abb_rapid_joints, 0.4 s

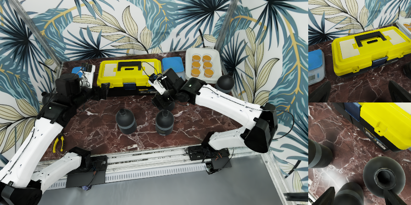R joints 45 69 60 -45 3 4, 231 -82 193, 42 39 -82, 65 -76 -2, 72. L joints -24 50 52 -29 -1 0, 289 185 279, 82 -33 -47, -38 -93 0, 86. Camera -181 -28 852, 51 -4 -86, -10 -99 -2
T_ROB_R: MoveAbsJ [44.9,69.3,60.5,-45.4,2.6,4.2], vmax, fine, tool0;
T_ROB_R: g_MoveTo 71.7;
T_ROB_L: MoveAbsJ [-23.8,50.2,52.1,-28.7,-1.4,-0.4], vmax, fine, tool0;
T_ROB_L: g_MoveTo 86.4;

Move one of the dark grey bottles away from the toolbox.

T_ROB_R: MoveAbsJ [54.4,69.1,62.1,-34.3,3.6,2.9], vmax, fine, tool0;
T_ROB_R: g_MoveTo 71.0;
T_ROB_L: g_MoveTo 86.2;
